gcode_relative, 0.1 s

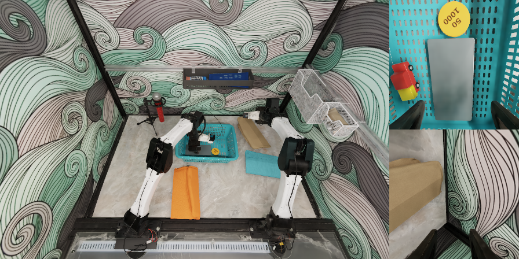R 599 -344 171, 77 0 -63, 63 1 77, 40. L 426 33 65, 0 -21 -98, -100 5 -1, 90. Camera -132 52 881, 65 0 -76, 0 -100 1

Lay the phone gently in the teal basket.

T1 G91 G1 X0.0 Y0.0 Z0.0 A0.0 B0.0 C0.0 S39.5
T2 G91 G1 X-1.6 Y0.9 Z11.8 A-0.2 B-0.6 C-0.1 S89.6
